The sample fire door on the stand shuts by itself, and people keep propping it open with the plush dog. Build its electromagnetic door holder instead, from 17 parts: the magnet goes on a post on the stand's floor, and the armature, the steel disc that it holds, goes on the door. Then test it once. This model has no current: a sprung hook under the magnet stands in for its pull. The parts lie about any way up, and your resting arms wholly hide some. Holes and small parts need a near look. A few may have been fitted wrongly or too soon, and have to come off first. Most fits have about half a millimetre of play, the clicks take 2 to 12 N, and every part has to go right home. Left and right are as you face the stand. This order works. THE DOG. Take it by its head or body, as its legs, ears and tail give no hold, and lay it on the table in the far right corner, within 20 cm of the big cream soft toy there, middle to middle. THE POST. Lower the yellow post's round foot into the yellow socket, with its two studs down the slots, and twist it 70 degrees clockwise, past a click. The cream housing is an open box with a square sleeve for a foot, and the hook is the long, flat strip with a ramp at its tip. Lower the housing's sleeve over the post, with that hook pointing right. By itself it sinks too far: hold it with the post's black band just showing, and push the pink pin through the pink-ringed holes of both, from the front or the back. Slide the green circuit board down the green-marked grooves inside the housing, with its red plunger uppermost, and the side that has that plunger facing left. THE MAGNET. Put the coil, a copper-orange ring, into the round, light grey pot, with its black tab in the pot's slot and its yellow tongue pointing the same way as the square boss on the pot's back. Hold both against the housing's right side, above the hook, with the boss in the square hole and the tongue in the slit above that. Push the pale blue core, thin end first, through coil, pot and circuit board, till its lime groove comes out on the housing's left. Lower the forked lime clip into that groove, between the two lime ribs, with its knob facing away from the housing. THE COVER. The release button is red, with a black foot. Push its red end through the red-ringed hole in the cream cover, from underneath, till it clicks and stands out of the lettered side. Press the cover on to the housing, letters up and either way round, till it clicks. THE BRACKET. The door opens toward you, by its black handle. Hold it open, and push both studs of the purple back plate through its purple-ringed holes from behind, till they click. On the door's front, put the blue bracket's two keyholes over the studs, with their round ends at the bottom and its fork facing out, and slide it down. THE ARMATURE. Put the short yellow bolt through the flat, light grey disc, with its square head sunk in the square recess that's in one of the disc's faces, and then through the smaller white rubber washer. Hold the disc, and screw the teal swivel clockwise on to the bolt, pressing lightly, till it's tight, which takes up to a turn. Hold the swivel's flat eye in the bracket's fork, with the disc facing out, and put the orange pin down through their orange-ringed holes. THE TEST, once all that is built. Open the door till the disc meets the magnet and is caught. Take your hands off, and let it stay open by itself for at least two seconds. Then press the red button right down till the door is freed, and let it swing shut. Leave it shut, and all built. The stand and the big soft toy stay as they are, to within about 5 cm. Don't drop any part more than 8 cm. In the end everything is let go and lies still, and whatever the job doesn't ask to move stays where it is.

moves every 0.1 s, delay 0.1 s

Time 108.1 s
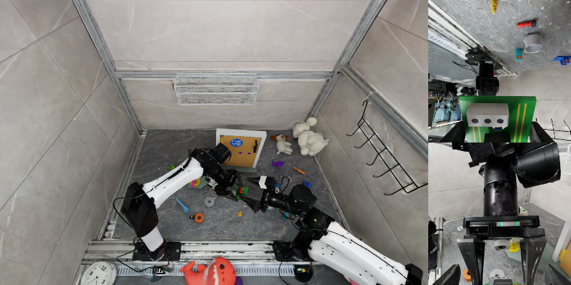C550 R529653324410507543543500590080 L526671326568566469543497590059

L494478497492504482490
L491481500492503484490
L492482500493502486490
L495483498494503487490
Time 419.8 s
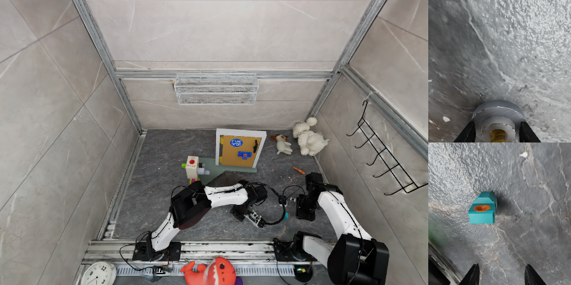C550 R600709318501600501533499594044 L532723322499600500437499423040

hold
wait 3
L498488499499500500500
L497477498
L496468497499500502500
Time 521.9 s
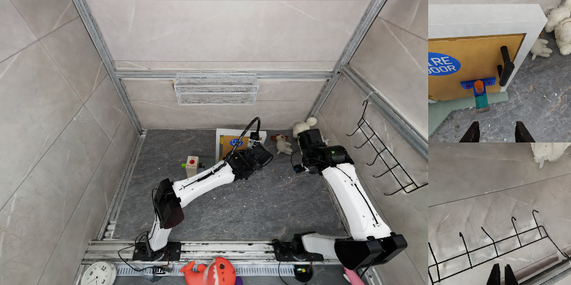C550 R620643349579551535479469593007 L544660369528562574595491472033

R530479490520516509500 L508505528502496509500
R527485492521519510500 L501514523501496508500
R523492495522520510500 L497518518500497507500
R516501500521521510500 L491517511499497507500
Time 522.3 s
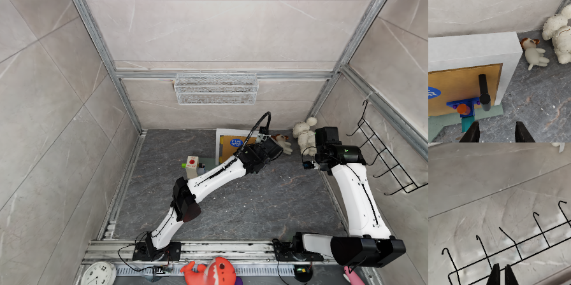C550 R629644346578557525500460592007 L552659376526560576596494472033

R511507501520523510500 L491511507500498506500
R502513503521524509500 L492508505500498505500
R496518504521526509500 L493507504500498505500
R491517505520523506500 L493507504500497504500
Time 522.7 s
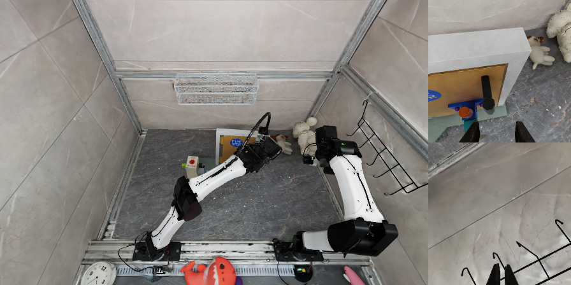C550 R632652347576564514524453585007 L551661377525561576596496472033

R489516506517520504500 L493507504500497504500
R488513506515515502500 L493506504500498504500
R490508504513513501500 L494505503500498503500
R492503504512510500500 L495503502
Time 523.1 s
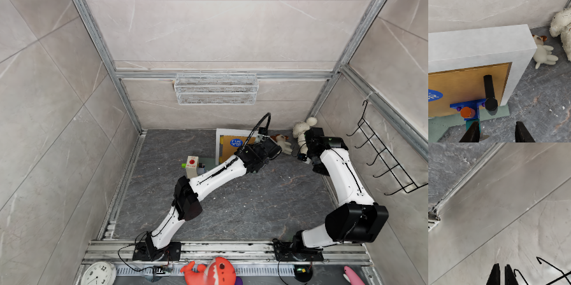C550 R628662350573568506542448575007 L550662378523561576596498473033

R493499504510507499500 L497502500
R494497504509505499500 L499502499
R495496504508503498500 L500502499
R496495504507503498500 L500502499
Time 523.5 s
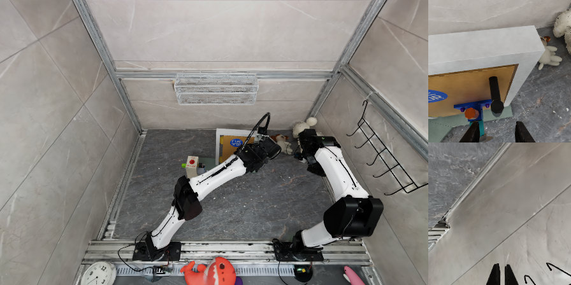C550 R626665351573569504547446569007 L549662379521561576597499474033

R496495504507502498500 L500502499
R496495505507502498500
R497493504507502498500
R499491503506501498500
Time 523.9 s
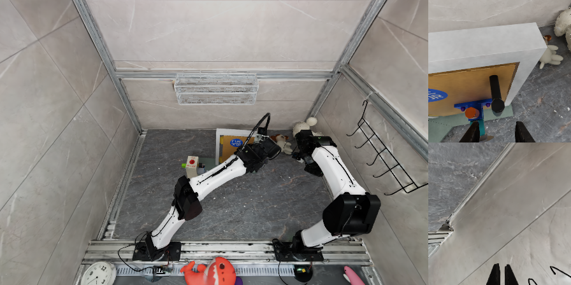C550 R624667352572569504549445568007 L549662378521561576597500474033

R500490502506501498500
R501488501506501498500
R501488501506501497500
R501488501506500497500
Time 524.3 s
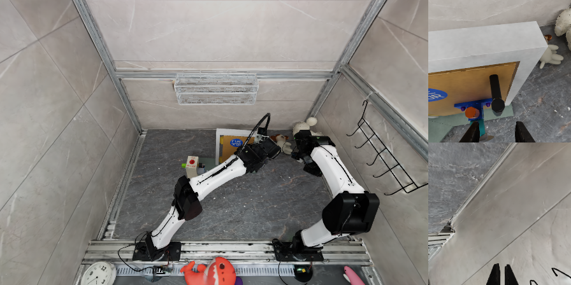C550 R624668353572569503550445567007 L549663378520561576597500474033

R501488501505500497500
R502488501505500497500
R503489500504500497500
R503489500504500498500
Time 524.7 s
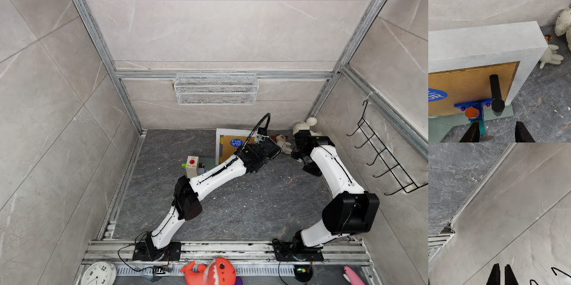C550 R623668353572569504549444567007 L549663378520561576597500474033

R502492500503500498500
R501495501
R501498502
R500499502
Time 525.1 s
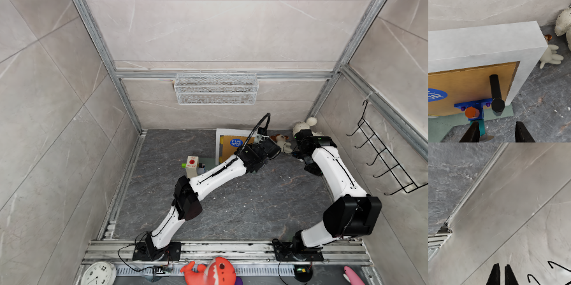C550 R624666352574567506548441565007 L549663378520561576597500474033

hold
hold
hold
hold
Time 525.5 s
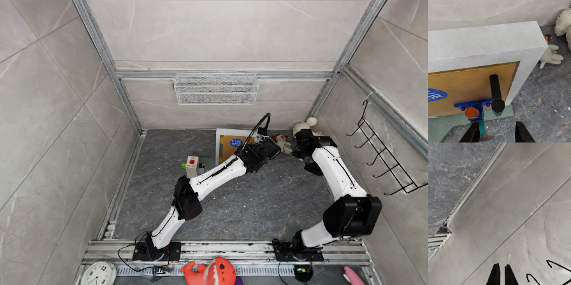C550 R624665353574567507548441564007 L549663378520561576597500474033

hold
L502501503
L503503505
L504506510
L505509513
L506509514
L506507513
L507504511
L507502511
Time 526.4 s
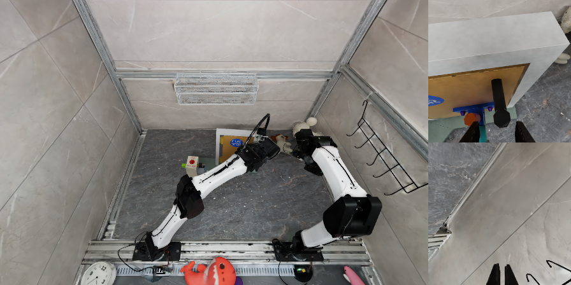C550 R624665353574567507548441564007 L549666381518562576597502475033

L507501510
L507502510
L507503510
L507502508
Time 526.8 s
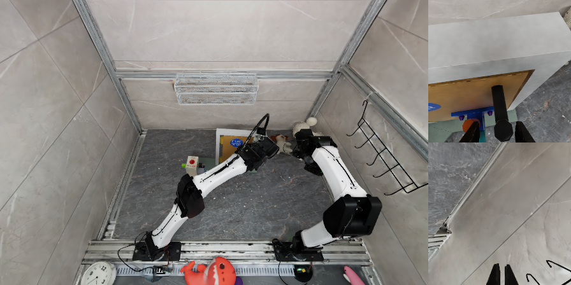C550 R624665353574567507548441564007 L549668383519562576597502475033

L507500507
L506499506
L506498505
L505499505
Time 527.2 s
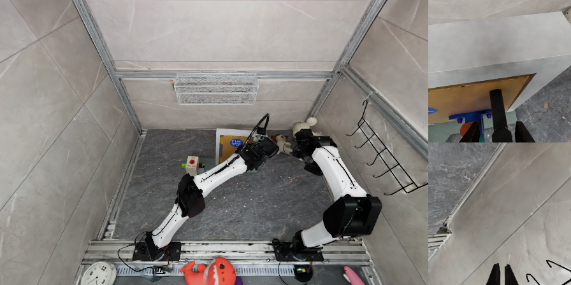C550 R624665353574567507548441564007 L550668384519562576597501475033

L505499504
L504499504
L503499502
L502499501
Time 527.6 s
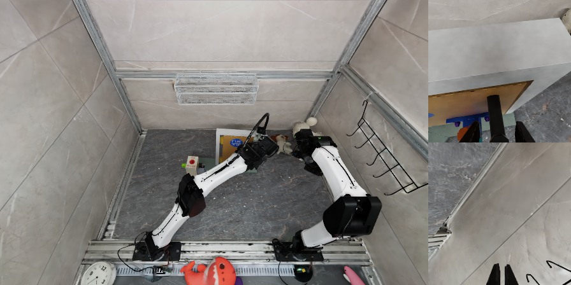C550 R624665353574567507548441564007 L551668385520562576597500474033

hold
hold
L500500500500500501468
L500500500500500501468
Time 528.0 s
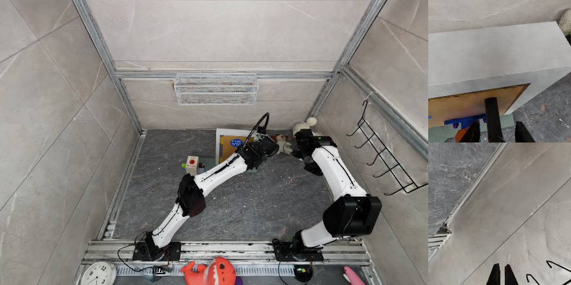C550 R624665353574567507548441564007 L551668385521561576597499474023

L500501500499500501487
L500501499500500500488
L500501499500500500488
L500501500500500500488
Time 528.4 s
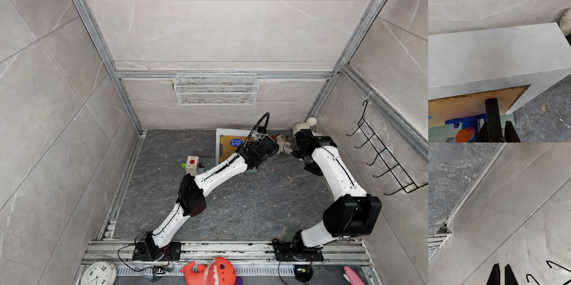C550 R624665353574567506548441564007 L551668385520562576597500474013

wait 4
L498501490500506500490
L496501481500511500490
L490501470500518501490
L485501464499523501490
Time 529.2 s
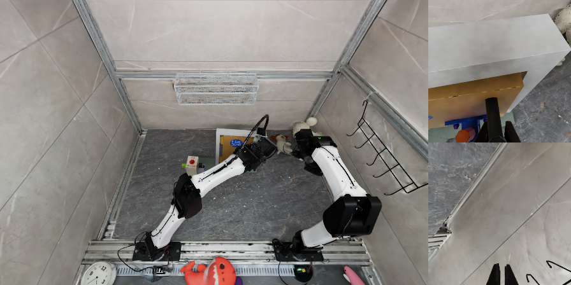C550 R624665353574567506548441564007 L550668383526560576595500468013

L480501461498526502490
L476501460498527502490
L472502462497527503490
L469501462498527503490
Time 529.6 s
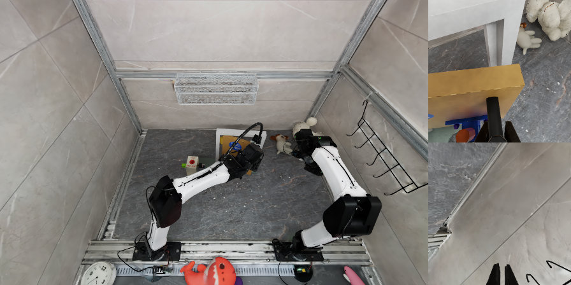C550 R624665353574567506548441564007 L545668372545559567583500445012

L465502464497527503490
L462502466498527503490
L458502469498527504490
L455502472498527504490
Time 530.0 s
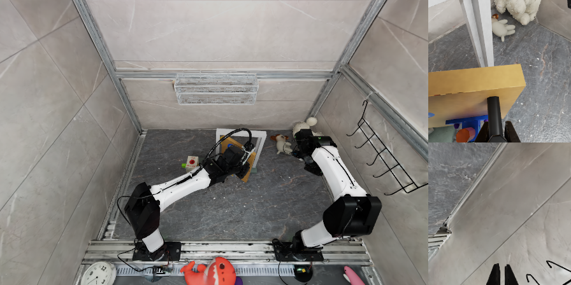C550 R624665353574567506548441564007 L536668362563558552564500423012

L452502476498527505490
L450502479498526505490
L448502483499526505490
L446502487499525505490
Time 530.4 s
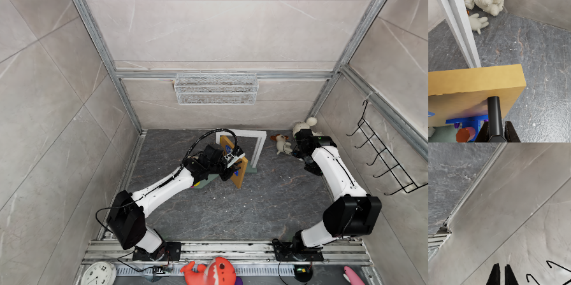C550 R624665353574567506548441564007 L525667356575558531538500407012

L448502491499522505490
L452502494499519505490
L464502497499511505490
L472501499499508505490
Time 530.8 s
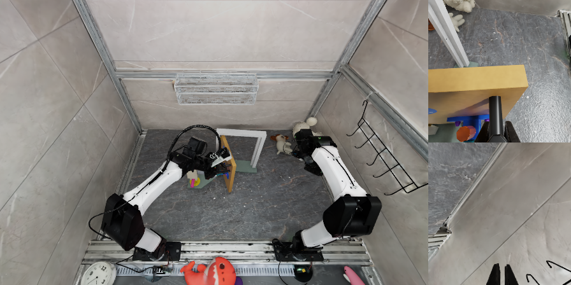C550 R624665353574567506548441564007 L513667353581558511514500401012

L476501501499507504490
L476502502499507504490
L476502502499507504490
L480501502499504504490
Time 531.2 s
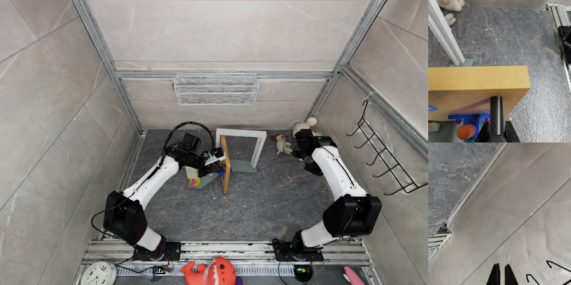C550 R624665353574567506548441564007 L508667354581558503504500400012

L481501502499504504490
L482501503500503504490
L482501503499504504490
L484501503499502504490
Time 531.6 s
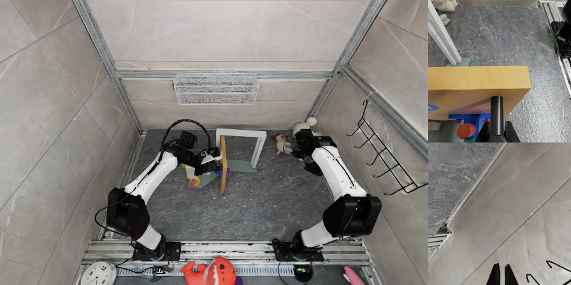C550 R624665353574567506548441564007 L505667354581558498498500400012

L483501503500502504490
L483501504500502504490
L485501503499502504490
L488501503499501504490
